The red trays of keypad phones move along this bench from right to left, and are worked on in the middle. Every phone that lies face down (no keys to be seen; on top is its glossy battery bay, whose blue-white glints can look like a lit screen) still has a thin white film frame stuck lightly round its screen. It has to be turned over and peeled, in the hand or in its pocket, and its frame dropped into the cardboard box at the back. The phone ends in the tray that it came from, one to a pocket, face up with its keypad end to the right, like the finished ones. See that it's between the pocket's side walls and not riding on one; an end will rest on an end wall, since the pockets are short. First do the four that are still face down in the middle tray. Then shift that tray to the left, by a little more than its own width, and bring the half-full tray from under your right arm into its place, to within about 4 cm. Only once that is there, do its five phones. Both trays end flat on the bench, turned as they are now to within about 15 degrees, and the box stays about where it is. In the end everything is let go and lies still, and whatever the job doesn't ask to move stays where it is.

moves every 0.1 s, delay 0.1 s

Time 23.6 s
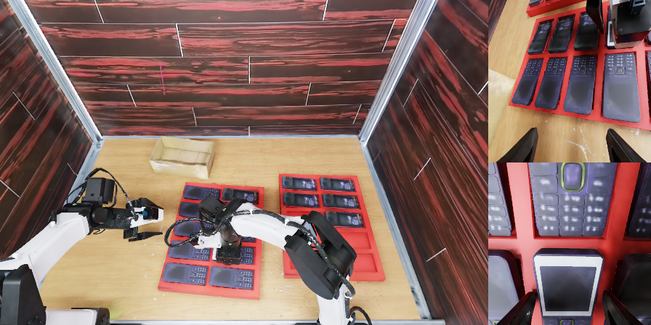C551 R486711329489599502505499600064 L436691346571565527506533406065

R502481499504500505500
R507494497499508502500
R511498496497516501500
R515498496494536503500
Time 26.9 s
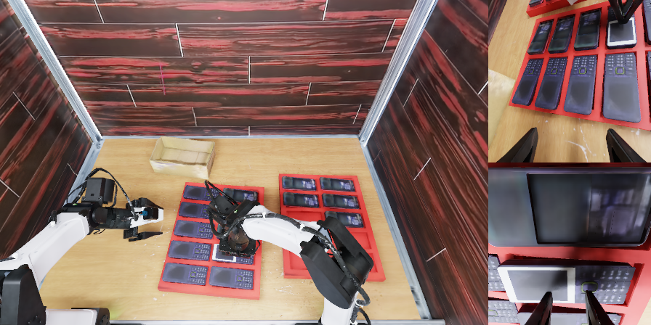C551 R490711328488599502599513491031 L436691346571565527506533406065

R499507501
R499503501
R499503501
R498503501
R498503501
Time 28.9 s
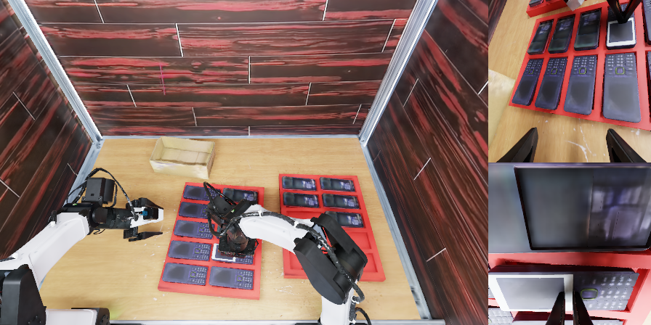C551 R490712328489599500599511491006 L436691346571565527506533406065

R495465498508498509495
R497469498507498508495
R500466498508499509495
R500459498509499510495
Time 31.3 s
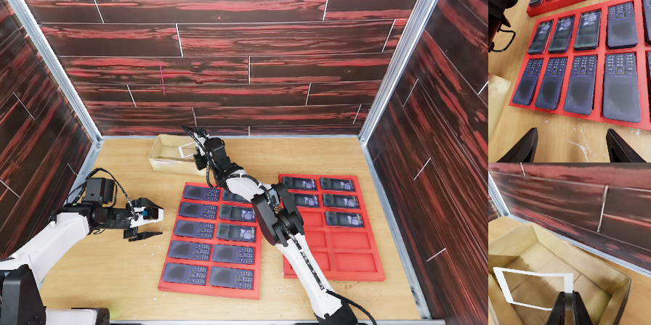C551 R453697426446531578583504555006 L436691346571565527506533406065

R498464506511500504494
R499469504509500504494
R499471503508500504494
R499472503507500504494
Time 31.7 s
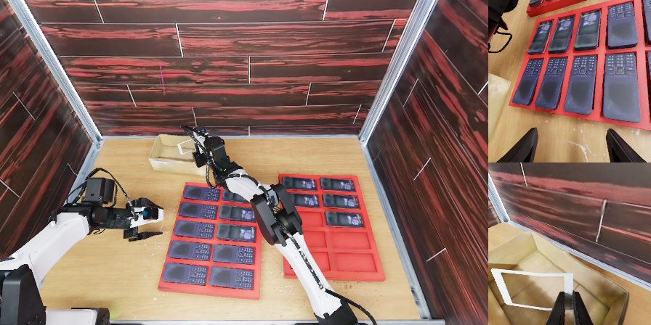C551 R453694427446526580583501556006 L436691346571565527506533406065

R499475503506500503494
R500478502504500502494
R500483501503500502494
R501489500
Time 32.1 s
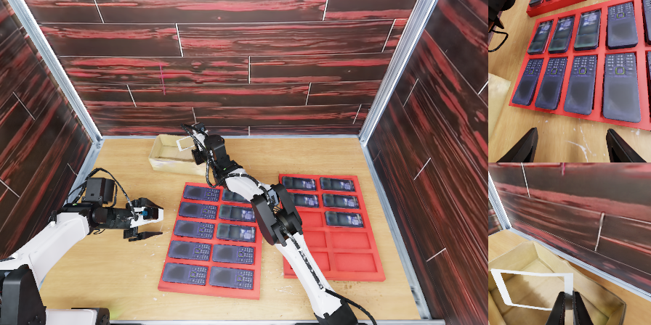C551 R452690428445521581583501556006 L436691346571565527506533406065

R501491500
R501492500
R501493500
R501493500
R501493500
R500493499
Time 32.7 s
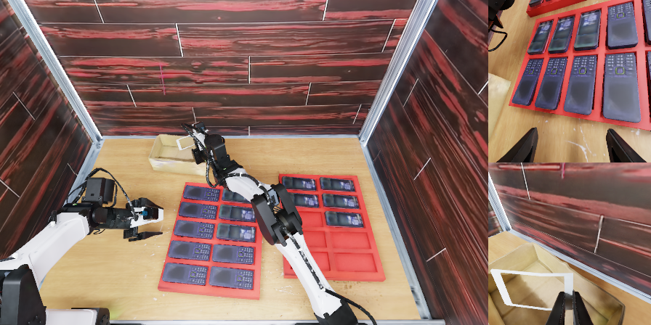C551 R452690429445521581583501556006 L436691346571565527506533406065

R500495499
hold
R500503499
R500505500
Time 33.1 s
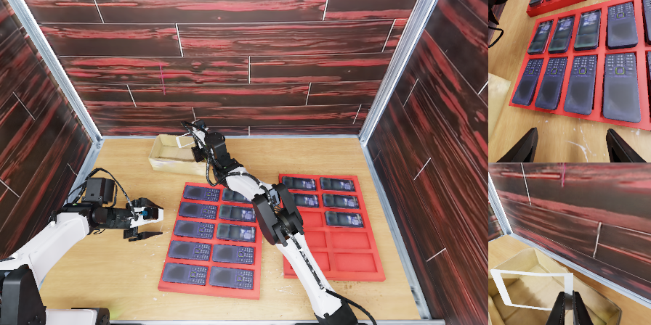C551 R452687429445519581583501556006 L436691346571565527506533406065

R500506499
R500505499
R500505499
R500505500
R500505500
R500505500499500499540
R500505500499500499540
R500504500499500499540
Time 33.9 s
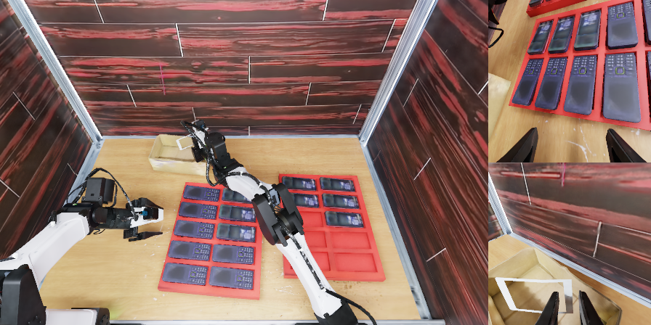C551 R452687428445519581583501556031 L436691346571565527506533406065

R500504500500500500540
R499503500500500500538
R500502500500500500519
R500502500
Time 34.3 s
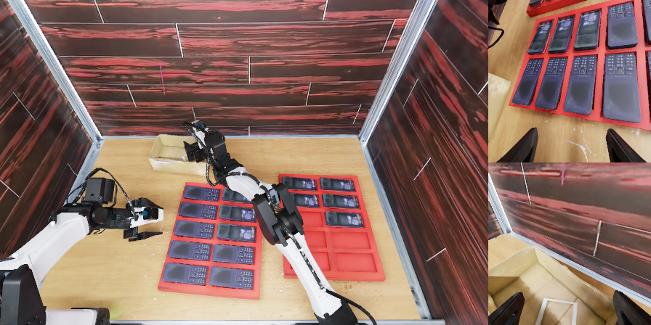C551 R453687428445520581583501556087 L436691346571565527506533406065

R499502500
R500502500
R500502500
R500502500
R499502500
R500500500
R500498500
R500487500502500501500
R500476499504500502500 L501501500500499500500
R511470492502501501500 L513504500497500499500
R521465484500501500500 L524508501494501499500
R542467470496503497500 L547518502488503499500
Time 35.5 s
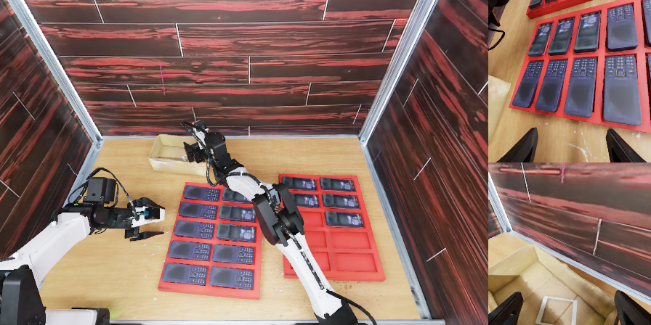C551 R454688427445522581583501556088 L438691346572564526505532406065

R557467461494504496500 L562524505484505499500
R568476453492506495500 L575525509483504500500
R571484451492506495500 L578522515486502500500
R571495449491507495500 L571518516490500500500
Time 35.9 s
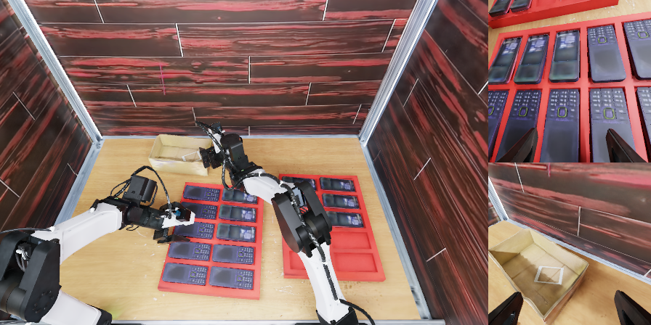C551 R473681413451532581586501552088 L460700343574567505493515401065

R570503448491507495500 L562516517493499500500
R570506448492508496500 L540510515496497500500
R570506448493508497500 L524504513498497500500
R571504448495509498500 L509500510500496500500
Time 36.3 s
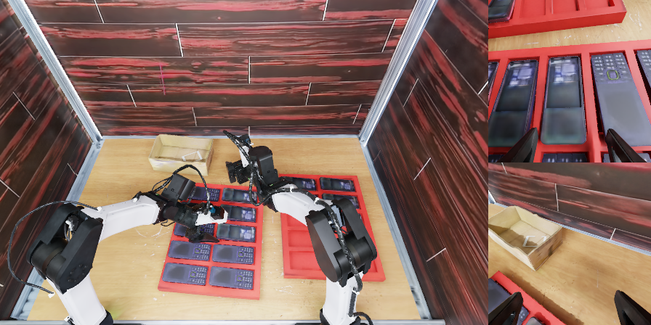C551 R497681395460542582590501544088 L479706345573568495489505401065

R570504448496510498500 L503499509501497501500
R569505447498512499500 L501500507
R569507447498513500500 L501500506
R563508452500513500500 L501501505
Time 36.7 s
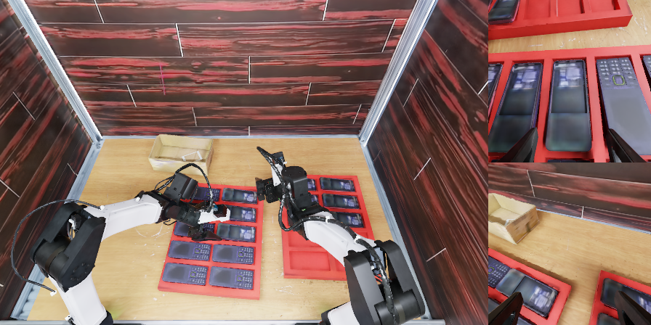C551 R521681378472544585595501531088 L480705347574567497490505401065

R557507457501513500500 L501502504
R537507471500508500500 L500502503
R522508482499505500500 L500501503
R508508492
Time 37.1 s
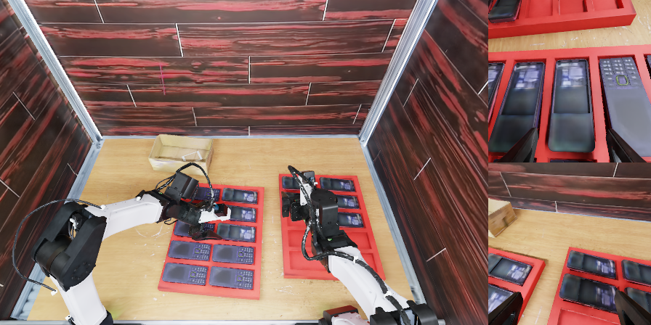C551 R539681365483540590598500518088 L481706347573568497491506401065

R502510495497500499500
R500507497
R500505498
R500505498
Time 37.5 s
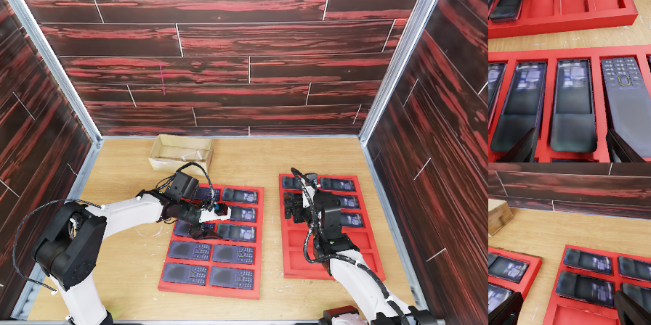C551 R541682364484541590599500517088 L481706348573568498491506401065

R500505498
R500505498
R500504498
R500503499
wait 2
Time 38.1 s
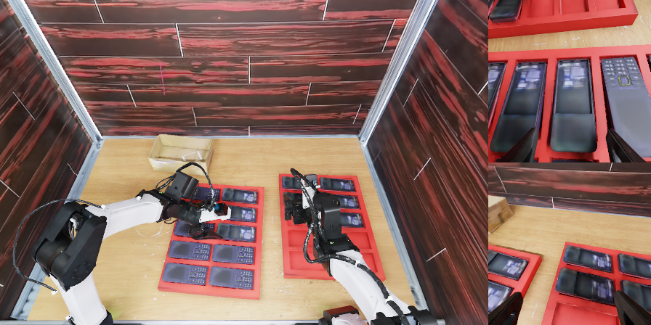C551 R541683363485542589599500517088 L481706348573568498491506401065

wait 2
L500501500
L500505500499500500500
L500509500498500501500
L501515500496500502500
L501519500495500502500
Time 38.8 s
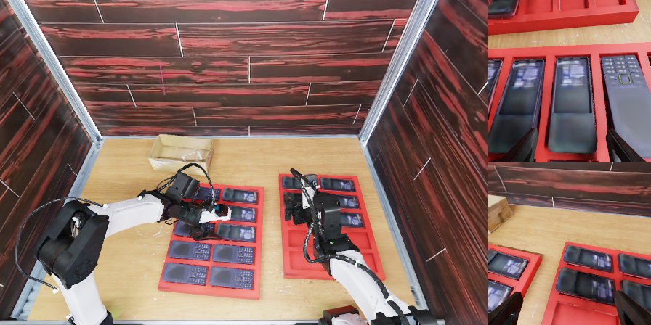C551 R541683363484542589599500517088 L481708348572569497491504400065

L501517500496500502500
L500514500496500501500
L501506500
L501504500
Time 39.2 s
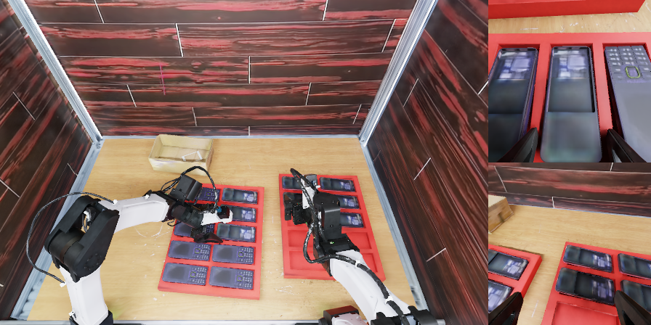C551 R541683363484542589599500517088 L481713348571571494491500400065

L500504498
L500504499
L500504499
L500504499
L500504498499500501460
L499504498499500501460
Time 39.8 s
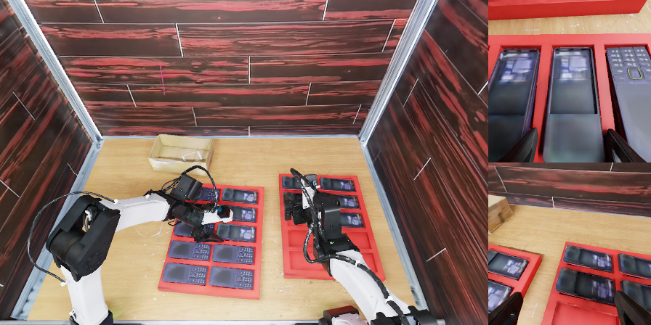C551 R541683363484542589599500517088 L481713348571570494491500400059

L498504497499500501460
L498504497499500501460
L498500497500500501460
R500499500 L498495497501500500490
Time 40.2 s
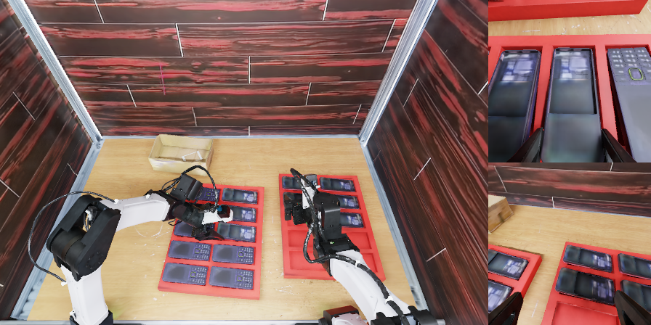C551 R541683363484542589599500517088 L481713348571570494491500400053

L498474498505498497490
L498453498509497493490
L497427498507488485490
L498404501506480477490
L497410501493472471490
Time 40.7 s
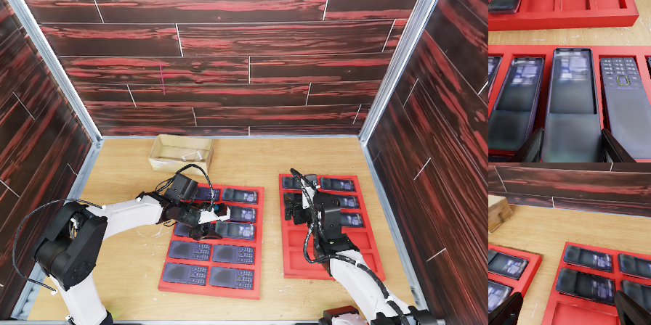C551 R541683363484542589599500517088 L480704347575566500498502400053

L496423501480467466490
R500499501503497494500 L493450500466467465490
R500499501505494487500 L493465498458469464490
R495498498512487473500 L493468498454473464490
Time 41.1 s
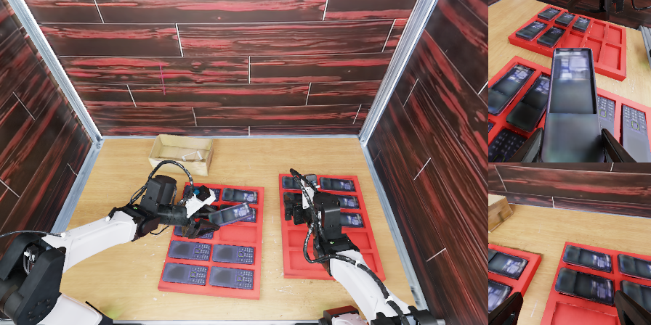C551 R541683363484542589598497518088 L477689345586548515529477407053

R489497495517481461500 L494464499454475463490
R468494485525471452500 L496460501454479463490
R450486477532463447500 L497459501454483463490
R431480468538458446500 L499460502453487464490
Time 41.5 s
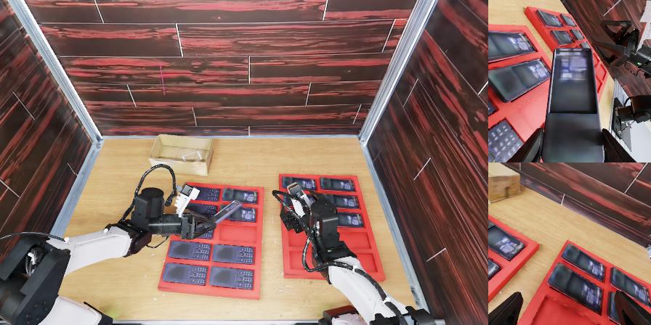C551 R536686360479538590585462536088 L474690344592533520538425446053

R424477464543456447500 L501466502451491465490
R421477462544458453500 L501471501453495469490
R422478461543461459500 L501472500457497472490
R430481466535468471500 L500470499472499478490
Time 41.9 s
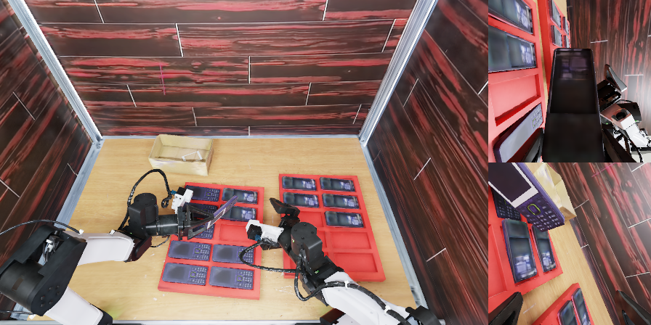C551 R510683347448524582531416544088 L474688344597517519517402501053

R437485471526474481500 L499471499484500484490
R451487492517485491500 L498474499495501489490
R458485509512492498500 L497478499501500493490
R464486524509497502500 L498483499504500495490
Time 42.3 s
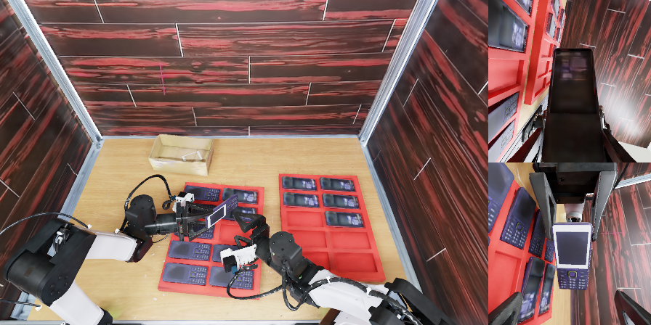C551 R491684339430522568500405530088 L474685344598509517505403525053

R465488529507499503500 L498485499505500496490
R470487525506499504500 L497486499506500497490
R476487519505500504500 L497488499506500497490
R486487510504500504500 L498490500505499498490
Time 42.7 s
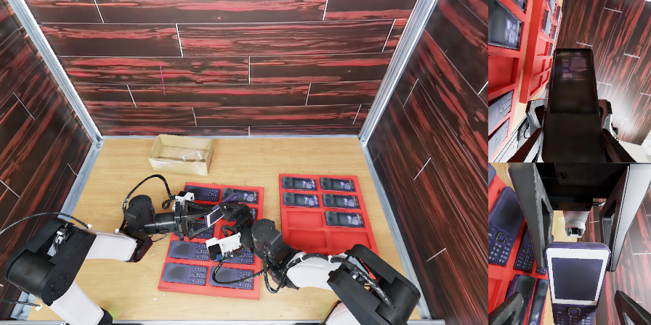C551 R481685347430521568498404527088 L474683344598507517502403525053

R491489505503500503500 L499492499504500499490
R494491501503500502500 L500493500503500499490
R495493501502500502500 L500495500
R495493501502500502500 L500498500
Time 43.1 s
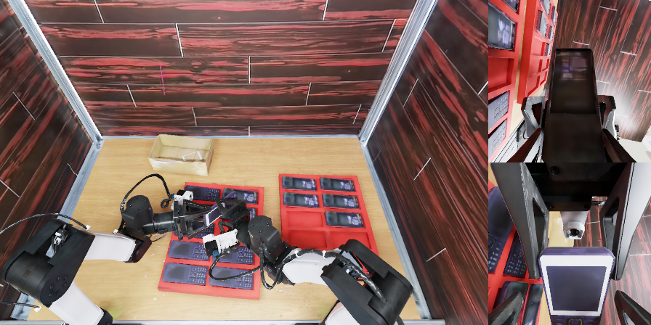C551 R479683349429519568499403526088 L474681344598505517501402522053

R495493501502500502500
R496494500
R498497500
hold
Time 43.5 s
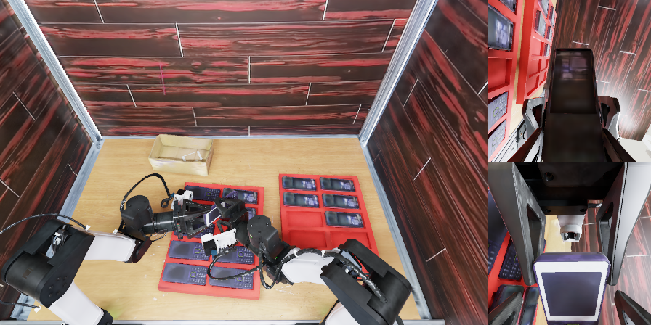C551 R478682349429517568500403524088 L474681344598504517500402522053

hold
hold
hold
R500500500500500500460
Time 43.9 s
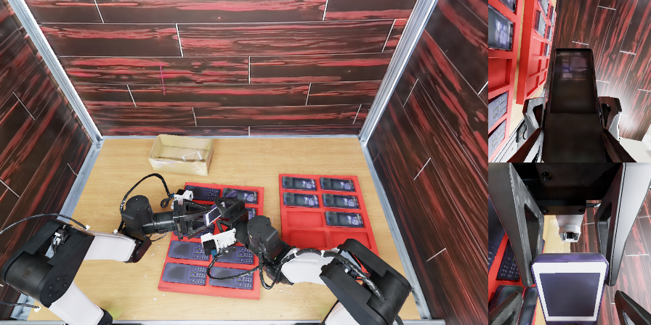C551 R478682349429516569501403524088 L474680344598504517500402521053

R500501500500500500460
R500500500500500500460
R500501500500500500460
R500501500499500500460
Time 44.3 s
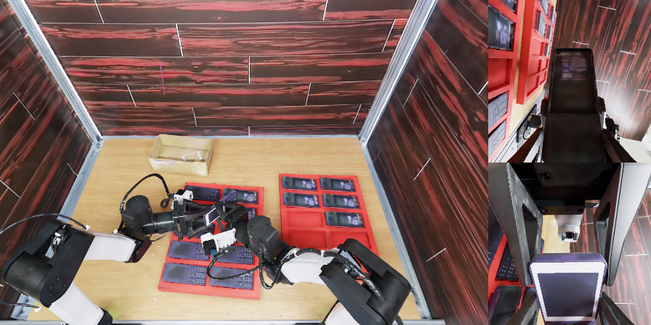C551 R478681349429516569501403523054 L474681344598504517500402522053

R500501500499500500460
hold
hold
L500500500500500500524
L500500500500500500524
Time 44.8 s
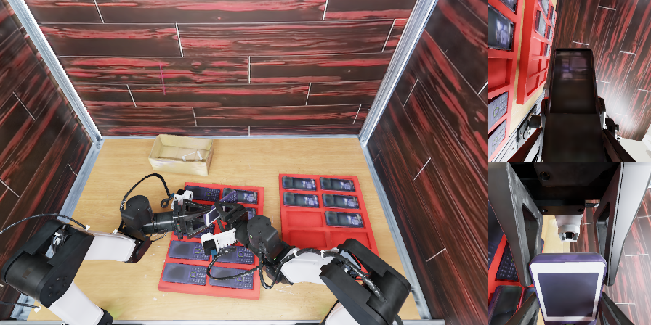C551 R478681349429516569501403523054 L474681344598504517500402522054

L500500500500500500521
hold
hold
hold
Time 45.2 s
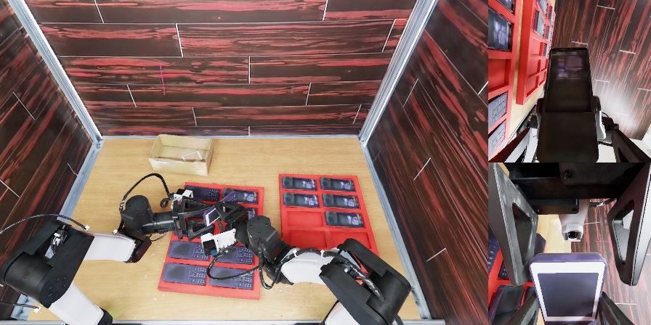C551 R478682349429517569500403524054 L474680344598504517500402521076

L499502500
L498502500499501501500
L485501497499502501500
L471501495499503501500
L462502493500500501500
L463505490500498502500
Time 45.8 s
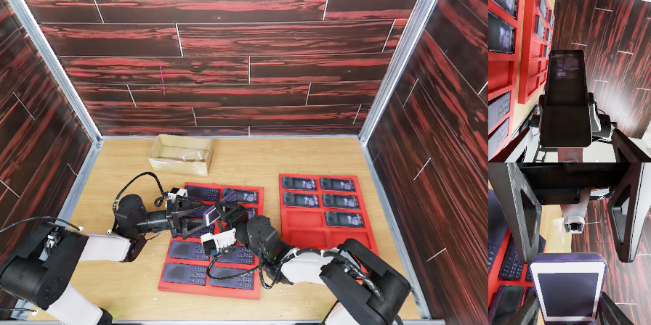C551 R478682349429517569501403524054 L468679345598504519500402519076

R500499500494500500490 L469510491508496506500
R500500499488501499490 L474513495517494511500
R502500499476503497490 L475518499529493518500
R505500497467505495490 L473522501536492524500
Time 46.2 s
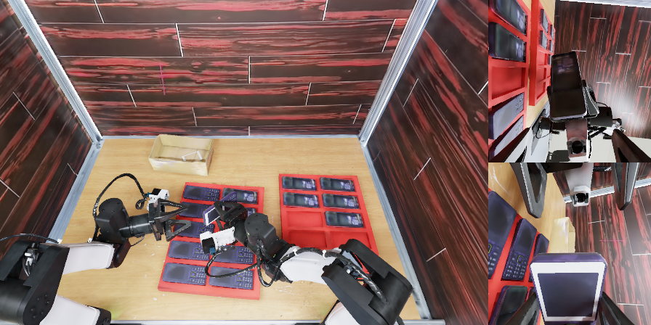C551 R478682350430522568500405531054 L457679344596506526504400506076

R509506496458508492490 L471526504540493530500
R513518492451510489490 L470529505542493534500
R518531488445514483490 L470532504541497538500
R523537485441517480490 L470532504540500540500
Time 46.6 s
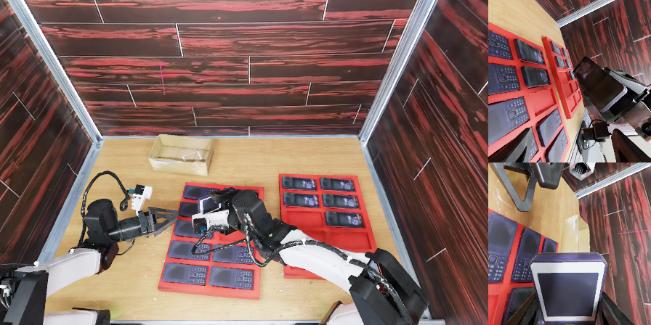C551 R476674352434543562502419559054 L448682345591516539531412465076

R525549482439520475490 L473529503539505542489
R529559478437522471490 L477523503539510544489
R532573474443519469490 L485517501539518544493
R533579471450516469490 L490514499537524545500
